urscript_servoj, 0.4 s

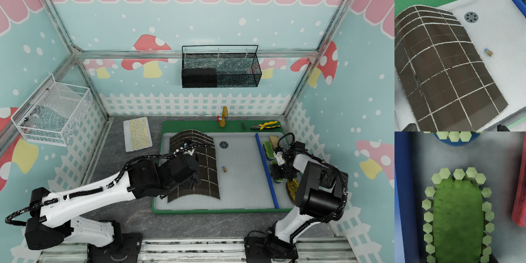R joints -20 98 53 -32 -7 -23, 313 -405 30, 25 2 -97, 5 -100 0, 43. L joints -68 76 76 -53 -29 -32, 205 27 267, 64 -29 -71, -41 -91 0, 64. Camera -126 -7 878, 64 0 -77, 2 -100 2
servoj([-0.3577, 1.7024, 0.9246, -0.5542, -0.1239, -0.4084]) # right
rq_move(137) # right
servoj([-1.1880, 1.3244, 1.3225, -0.9190, -0.5019, -0.5648]) # left
rq_move(79) # left

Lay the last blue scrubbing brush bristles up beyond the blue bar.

servoj([-0.3590, 1.7031, 0.9246, -0.5541, -0.1225, -0.4086]) # right
rq_move(102) # right
servoj([-1.1882, 1.3244, 1.3225, -0.9214, -0.5040, -0.5631]) # left
rq_move(78) # left
